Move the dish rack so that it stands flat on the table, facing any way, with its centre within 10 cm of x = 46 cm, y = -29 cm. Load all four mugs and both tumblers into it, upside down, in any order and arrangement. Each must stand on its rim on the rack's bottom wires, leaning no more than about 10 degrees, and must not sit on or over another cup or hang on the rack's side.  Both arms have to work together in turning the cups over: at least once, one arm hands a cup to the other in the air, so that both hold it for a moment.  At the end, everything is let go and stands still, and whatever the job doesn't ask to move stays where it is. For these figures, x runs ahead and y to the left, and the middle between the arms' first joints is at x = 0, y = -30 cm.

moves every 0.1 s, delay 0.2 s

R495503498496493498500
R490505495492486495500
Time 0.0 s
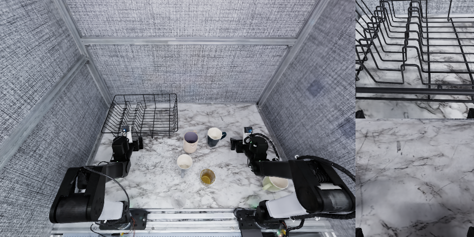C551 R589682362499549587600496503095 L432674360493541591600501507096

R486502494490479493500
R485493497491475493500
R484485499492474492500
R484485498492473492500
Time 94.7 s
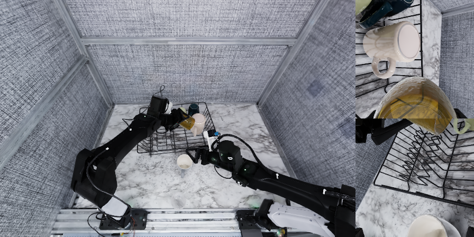C551 R516655329430544556570559541094 L505643365569557545561421505067

R512531488493517468500 L484511513505496530490
R513530487494518468500 L484511515505496530490
R514530487494518469500 L483514514504496530490
R514530486495517469500 L482517514504496530490
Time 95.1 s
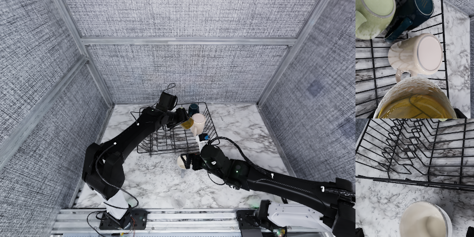C551 R512658325450562560586540531094 L505646370550570550580440503067

R510530485496515471500 L481519515504496530490
R507530484498513472500 L480520516504496531490
R506528485499510475500 L481520517504496531490
R508525487500508478500 L482520518504496530490
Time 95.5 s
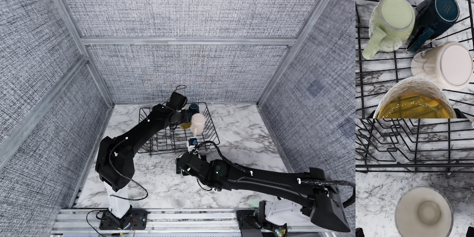C551 R507664320472574561596519520094 L504653375529579554593463503067

R516518493501507483500 L485519515502497525490
R520511497501506487500 L487516512501498520490
R522507500501505490500 L488511508500498516490
R519506501501503491500 L488507503500499511490
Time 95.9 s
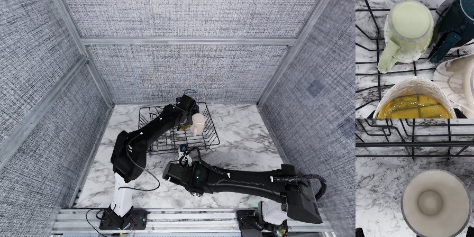C551 R504669316486578561599506516094 L504661380509582557599487504067

R517507501501503492500 L489505500500499508490
R516507501501502492500 L489504498499499506490
R514506500500502493500 L489507498499499505490
R511506500500501494500 L490510497498499505490
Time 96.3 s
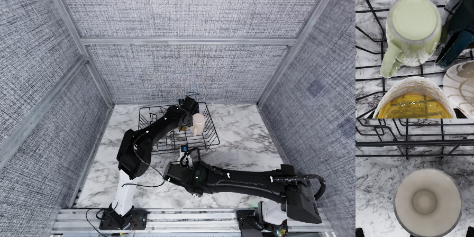C551 R506669316489577562599503514094 L504665381502582557600494504067

R507505500500501496500 L490513497498500505490
R504504500 L490513497498500505490
R502503500 L491510497498500505490
R501502499 L491507498499499505490
